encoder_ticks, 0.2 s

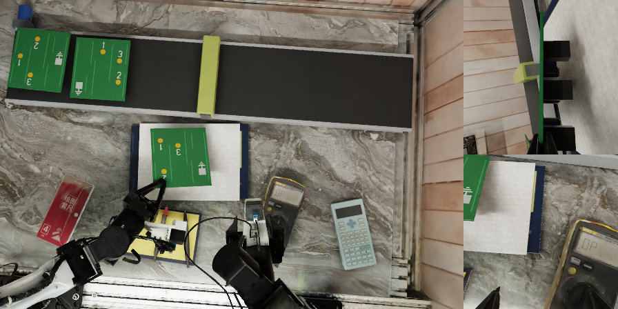R joints 48 52 34 -40 26 33, 207 -182 129, 64 8 -77, 13 -99 1, 68. L joints -55 90 24 42 -23 80, 272 26 101, 80 -47 -37, -32 19 -93, 3. Camera 252 -144 981, 11 2 -99, 7 -100 -1
2599,2641,2439,1595,2344,2428,68,1422,3073,2323,2530,1782,2963,3

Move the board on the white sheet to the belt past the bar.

2599,2641,2439,1595,2344,2428,70,1431,2969,2328,2492,1779,3002,0
